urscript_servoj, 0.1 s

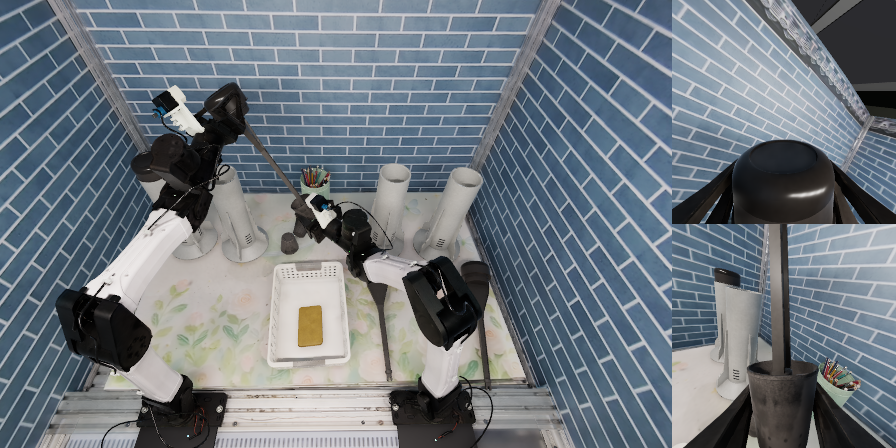R joints 31 106 62 45 -17 -13, 448 12 250, 68 73 1, 71 -66 23, 56. L joints -14 96 94 26 0 -33, 495 173 541, 88 -23 41, -43 -75 50, 86. Camera -128 -57 881, 64 -2 -77, -1 -100 1
servoj([0.5385, 1.8516, 1.0851, 0.7773, -0.3048, -0.2296]) # right
rq_move(101) # right
servoj([-0.2526, 1.6706, 1.6470, 0.4530, -0.0079, -0.5811]) # left
rq_move(16) # left

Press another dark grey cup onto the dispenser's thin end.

servoj([0.5575, 1.8012, 1.1167, 0.7155, -0.2762, -0.2425]) # right
rq_move(214) # right
rq_move(126) # left
